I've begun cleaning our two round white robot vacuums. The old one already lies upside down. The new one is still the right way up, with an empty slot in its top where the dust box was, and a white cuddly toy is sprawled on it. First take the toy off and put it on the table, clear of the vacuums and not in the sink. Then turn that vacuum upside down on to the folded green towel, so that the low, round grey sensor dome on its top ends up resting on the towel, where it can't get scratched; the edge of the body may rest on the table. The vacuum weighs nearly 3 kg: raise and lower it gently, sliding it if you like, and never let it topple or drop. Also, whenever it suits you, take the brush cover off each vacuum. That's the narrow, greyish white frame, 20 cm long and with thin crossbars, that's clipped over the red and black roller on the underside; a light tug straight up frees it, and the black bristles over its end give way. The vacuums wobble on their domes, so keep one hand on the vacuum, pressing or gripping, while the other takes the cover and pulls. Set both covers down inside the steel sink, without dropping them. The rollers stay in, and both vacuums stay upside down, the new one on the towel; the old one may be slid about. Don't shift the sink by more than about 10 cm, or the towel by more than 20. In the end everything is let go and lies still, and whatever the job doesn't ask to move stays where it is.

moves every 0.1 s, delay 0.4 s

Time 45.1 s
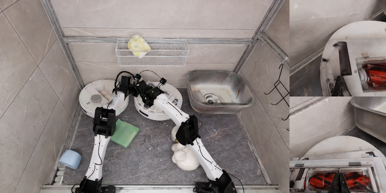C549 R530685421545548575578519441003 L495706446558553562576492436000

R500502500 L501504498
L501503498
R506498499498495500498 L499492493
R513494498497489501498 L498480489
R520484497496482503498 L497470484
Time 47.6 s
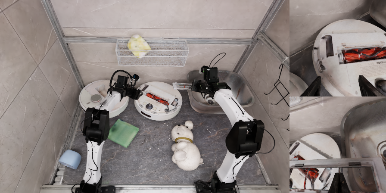C549 R583668421485567573597526496003 L491692426556558559579483441080

R535510519498498500498 L468490489502473483500
R536510519498498500498 L466490492504473482500
R537510520498498500498 L466489493505473482500
R536513520497498500498 L467488492505473481500
R535516520497498500498 L467486492506473481500
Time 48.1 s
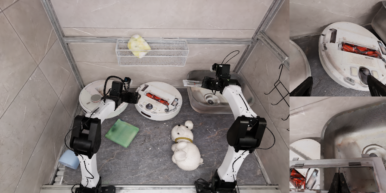C549 R600669426489568572596525491003 L483687413547555569588468465092

R533522520497497500498 L467486491506473481500
R532528520497497501498 L467487491505473481500
R528535522497496501498 L467488491505473482500
R525540524497496501498 L466489490504473482500
R518545524498495500498 L465491488504473482500
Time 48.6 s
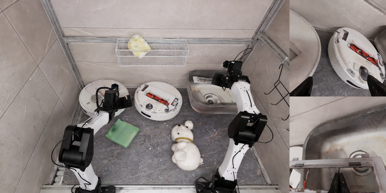C549 R617669432493568573596525486003 L472686405535547581586450492092

R512548524499494500498 L465492487504473482500
R507549524500494500498 L464493486503473482500
R505548527502494500498 L464494486503473481500
R505549528502494500498 L463495485503473481500
R506550528503494500498 L463497483503473482500
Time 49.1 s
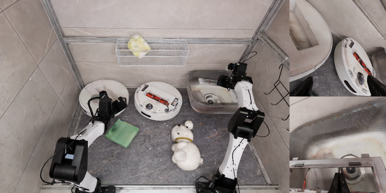C549 R628682438493571570596525484003 L461684397520542589573433515092

R506549527503494500498 L462500483502473482500
R506546526504494500498 L461502483502473482500
R505537523505495499498 L459510484503474481500
R503531520505495499498 L458518484503475482500
R502525516504495499498 L462523489504479484500
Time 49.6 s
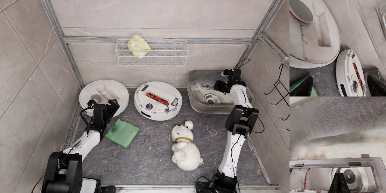C549 R630700444490573568596525487003 L450682389503539592550420533092

R501525513504496500498 L466519495506483486500
R500526511503496500498 L470515500509487489500
R500527509503496500498 L473516503509489490500
R500527506501496501526 L477521506509492492500
R499529503499496501526 L480522507509494493500
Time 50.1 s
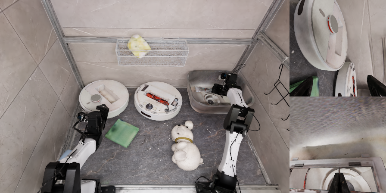C549 R632709449490572569596525488003 L437688382487541590523412543092

R499526503499496501518 L481521509511496494500
R499524502499497501500 L482519510512497495500
R499518501500497499500 L483517510513497495500
R499512500501497497500 L484514510513497496500
R499511500500497497500 L488504508512498497500
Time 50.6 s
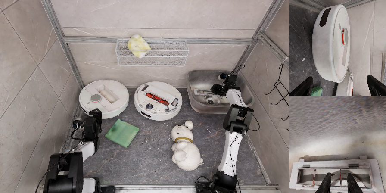C549 R632710450490570571596525490028 L427698382481538591509409540092

R500500500502498496500 L489502508512498498500
R501488502504498494500 L490502506511498498500
R501485502504499494500 L489509505508498498500
R501480502504499494500 L491508502506498498500
R501473504506499494500 L492505502506499498500
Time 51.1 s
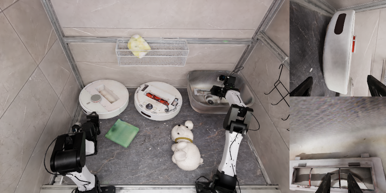C549 R632713450489570570597524491028 L422706384480531593503405532093

R501473503506499494500 L493505502506499499500
R501475503505499495500 L492509501505498499500
R501478502505499495500 L493510501504498499500
R500479502504499495500 L492508502505498498500
R499479502504498495500 L492506502505498499500
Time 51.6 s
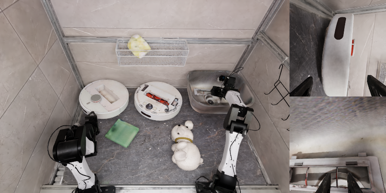C549 R633713449493570571598520491028 L420709386480526594500404527093

R499480503504498496500 L494504502504498499500
R498482503504498497500 L495501502504499500500
R498484503504499497500 L496499502503499500500
R498484503504499497500 L496501502
R498484503504499497500 L496503501
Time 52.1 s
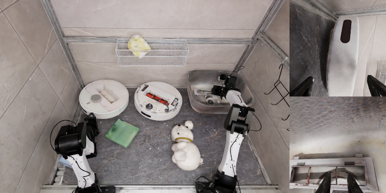C549 R634710449494569572598518491028 L418712386480525595498403525093

R497485503503499498500 L496503501
R497490503 L496503501
R498496502 L497502500
hold
hold
